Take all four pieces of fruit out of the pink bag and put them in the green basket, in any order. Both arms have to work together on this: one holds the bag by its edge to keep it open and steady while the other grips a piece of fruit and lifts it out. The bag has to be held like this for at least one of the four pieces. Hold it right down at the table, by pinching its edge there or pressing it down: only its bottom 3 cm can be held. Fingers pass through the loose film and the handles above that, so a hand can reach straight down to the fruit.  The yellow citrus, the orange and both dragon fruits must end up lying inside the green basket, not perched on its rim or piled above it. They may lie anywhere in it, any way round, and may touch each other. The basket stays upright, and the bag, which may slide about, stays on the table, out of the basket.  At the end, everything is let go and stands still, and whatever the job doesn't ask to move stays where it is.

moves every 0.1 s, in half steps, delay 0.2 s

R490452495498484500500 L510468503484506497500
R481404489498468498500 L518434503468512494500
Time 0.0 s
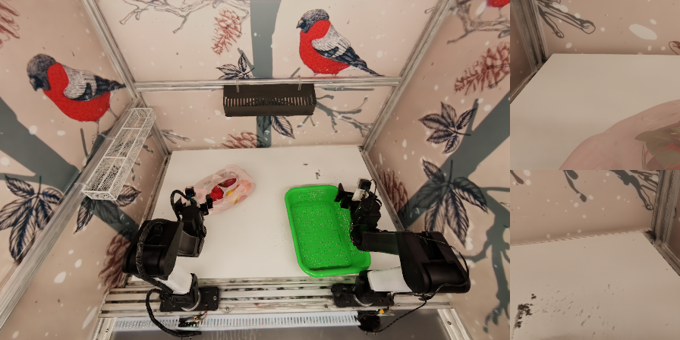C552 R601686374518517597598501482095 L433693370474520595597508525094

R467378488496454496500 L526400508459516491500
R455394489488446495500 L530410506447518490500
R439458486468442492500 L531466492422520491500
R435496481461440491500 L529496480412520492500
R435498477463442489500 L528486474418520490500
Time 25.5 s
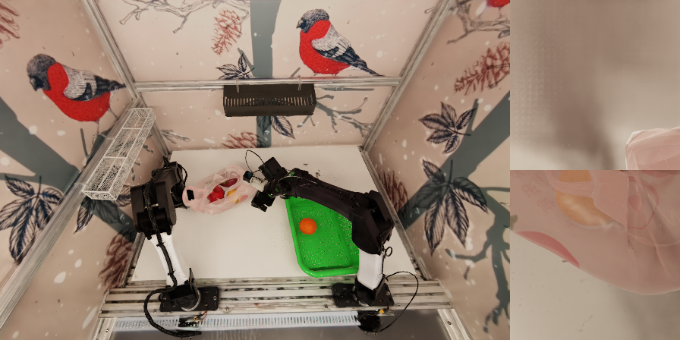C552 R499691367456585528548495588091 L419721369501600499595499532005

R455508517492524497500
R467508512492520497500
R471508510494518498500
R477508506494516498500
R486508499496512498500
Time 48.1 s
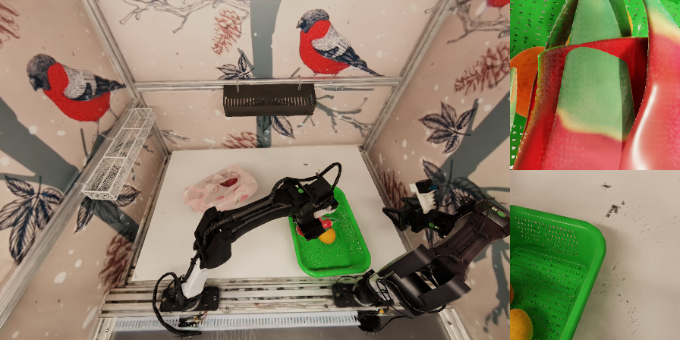C552 R614658336459555573589509544092 L552684325534594499529488405077

L556536452493532491490
L549544459493528491490
L542556471495520492490
L536566476495516492490
L527568480492512493490
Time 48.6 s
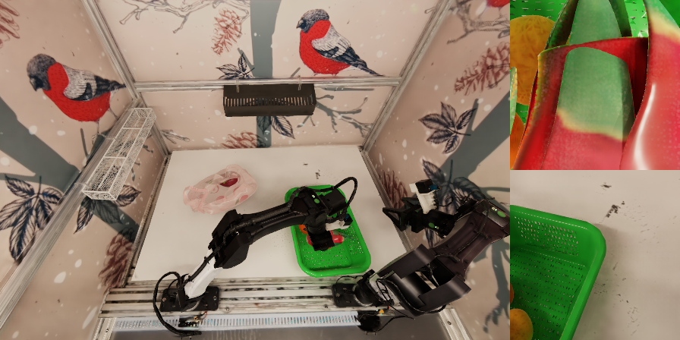C552 R614658336459555573589509544092 L559695319530595491513487402077

L527544484495508492490
L527536484495508490490
L525526484495506490490
L523528484495506492490
L521528483495506492490
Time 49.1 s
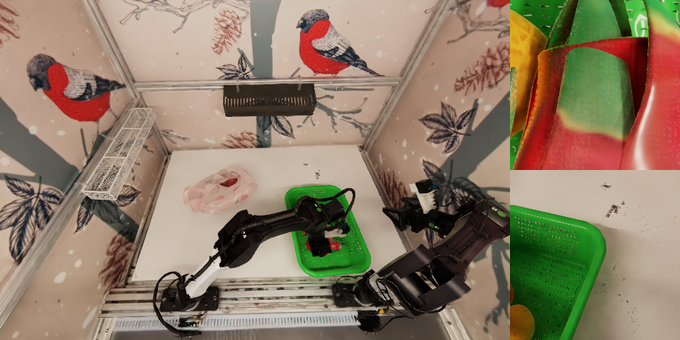C552 R614658336459555573589509544092 L560708319528596490512486402077

L517520481492506493490
L517510481495506492490
L519504483495506492490
L519504483495506492490
L517508481495506492490
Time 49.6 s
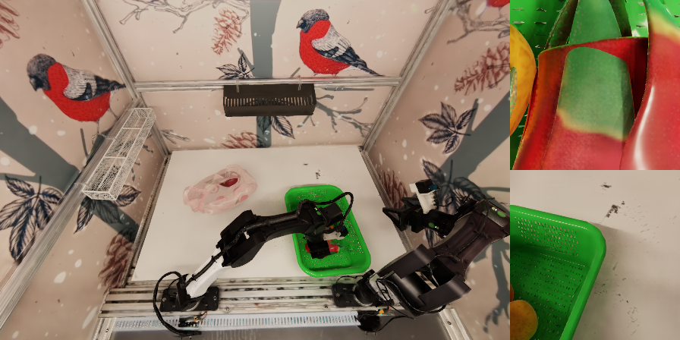C552 R614658336459555573589509544092 L560713319527596489512486402077

L515512481492506493490
L515512481492506493490
L515510481492506493490
L515504481494506494490
L515504481494506494490
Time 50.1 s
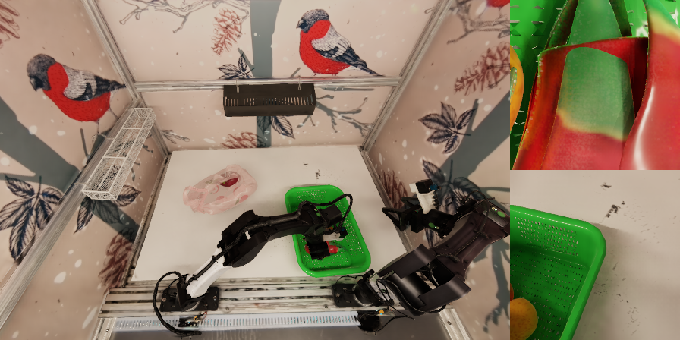C552 R614658336459555573589509544092 L561716319526596489512486402077

L515504481494506494514
L515504481494506494514
L515504481492506493513
L511502481492506493500
L509500483494506494500
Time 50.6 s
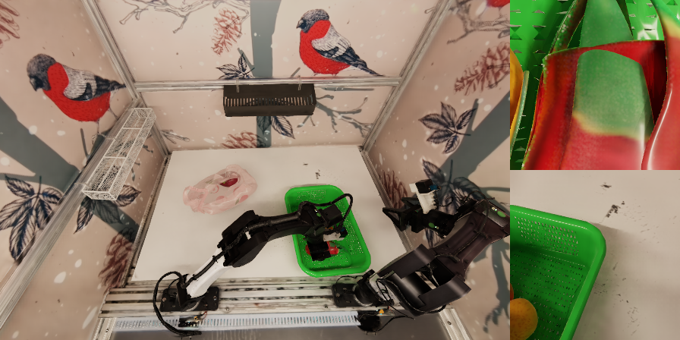C552 R614658336459555573589509544092 L561716319527596489511486402090

L507498486496504496500
L505494492
L504492498
L502492502
L502494502
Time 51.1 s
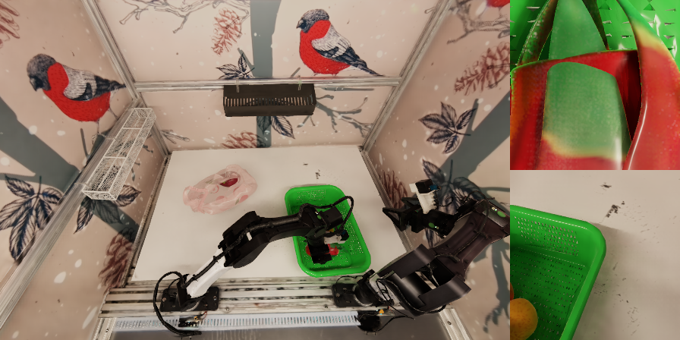C552 R614658336459555573589509544092 L562717316529595486508483402090

L500494504
L502494502
L500494502
L502494502
L502494502
L502494502
L502494502
L500494502
L500494502
L502470502
L502446502500500496500
L500400504503500492500
L496362504503500490500
L473342520505500490500
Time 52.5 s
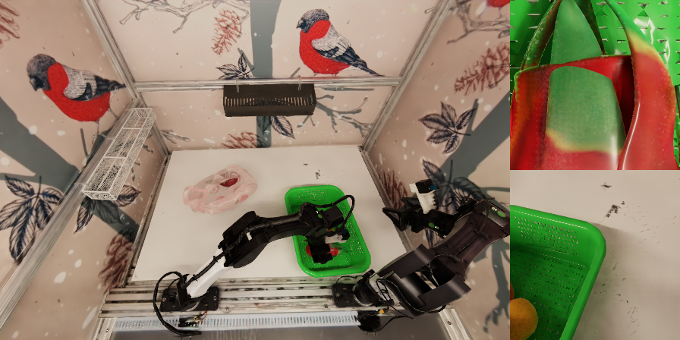C552 R614658336459555573589509544092 L563714316529595486508483402090

L451340535507500490500
L423390547506498496500
L410442556506498502500
L412480552504500506500
L415504546503502508500
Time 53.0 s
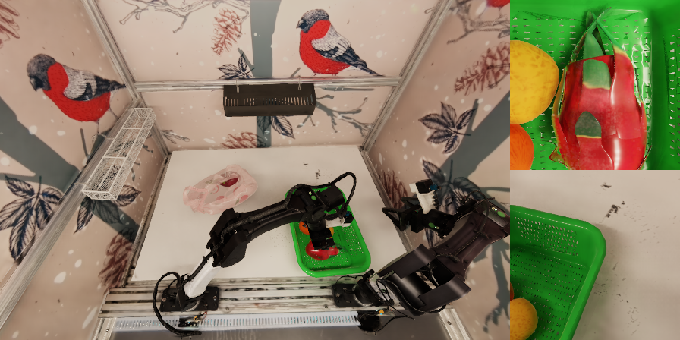C552 R614658336459555573589509544092 L557687324538592492509487401090

L419506544503504508500
L421500547506504504500
L422492551508504503500
L422490551508504501500
L424492551508504501500
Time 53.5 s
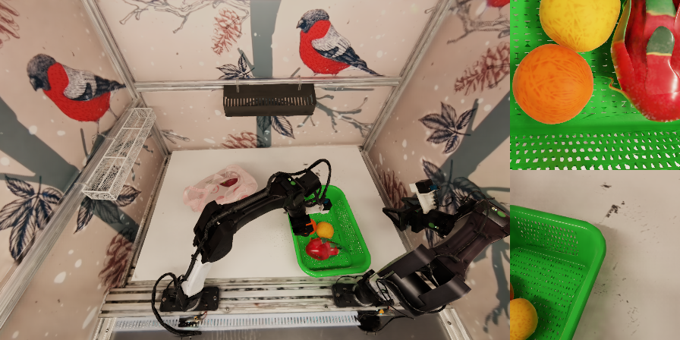C552 R614658336459555573589509544092 L541688335533594494511489401090

L424496551508504501500
L426498549508504503500
L426498549508504503500
L426496549508504501500
L424498549508504503500
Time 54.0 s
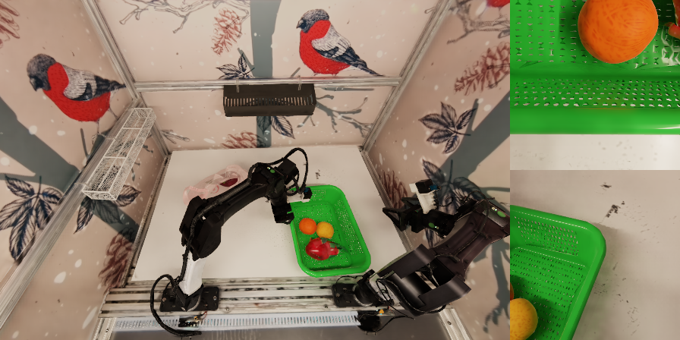C552 R614658336459555573589509544092 L526688347532595498513494401090

L425498547508504503500
L425498547508506503500
L425498545506506502500
L425498545506506502500
L425498543504504502500
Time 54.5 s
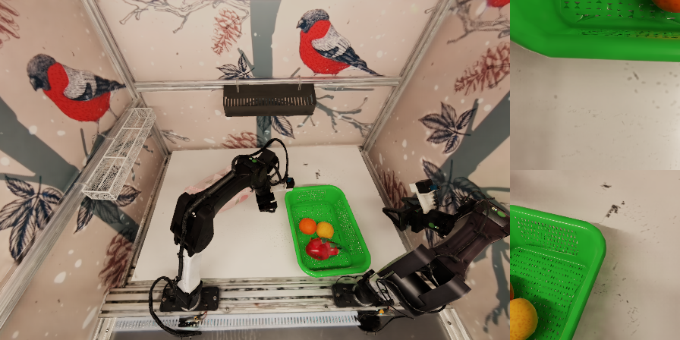C552 R614658336459555573589509544092 L512688359532595504514499401090

L427498543504504502500
L429498543504504502500
L431496547504506502500
L432498549504506502500
L434506550502506502500
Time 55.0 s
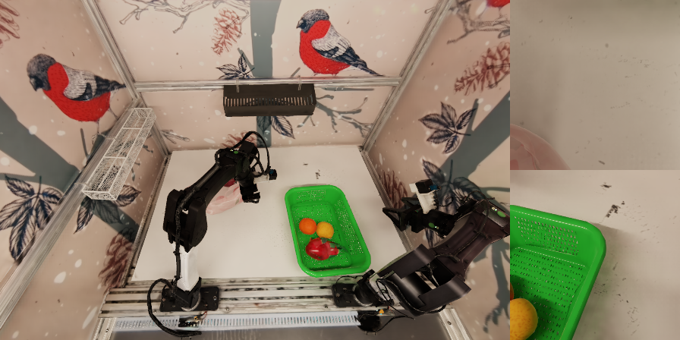C552 R614658336459555573589509544092 L496686370530595509515504401090

L433518547500504504500
L433522547
L432518549500504502500
L432516549
L433514547500504502500
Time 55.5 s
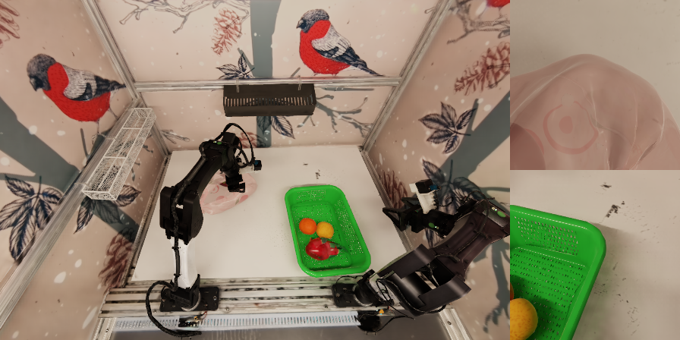C552 R614658336459555573589509544092 L482686382529595514516510402090

L435516548
L437518544498504502500
L443520536496504502500
L452520527496504502500
L462518521494504500500
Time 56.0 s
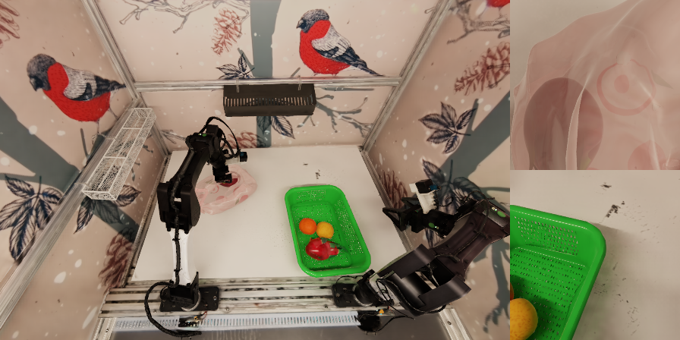C552 R614658336459555573589509544092 L468685394527594519516515402090

L471518516494504500500
L483520507492504499500
L486520503492504499500
L488520501492502497500
L486520505492502497500
